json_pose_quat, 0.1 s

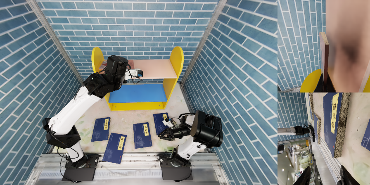R 133 -223 84, -9 92 -38, 3 -38 -93, 51. L 401 28 467, 95 -3 -29, -29 1 -96, 3. Camera -57 -58 801, 64 -1 -77, -1 -100 1
{"right": {"position": [0.133, -0.223, 0.084], "rotation": [0.558, -0.829, -0.037, 0.028], "gripper": 0.051}, "left": {"position": [0.401, 0.028, 0.467], "rotation": [0.412, -0.559, 0.579, -0.428], "gripper": 0.003}}

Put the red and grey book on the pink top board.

{"right": {"rotation": [0.558, -0.829, -0.036, 0.028], "gripper": 0.052}, "left": {"position": [0.423, 0.022, 0.471], "rotation": [0.402, -0.547, 0.587, -0.441], "gripper": 0.000}}
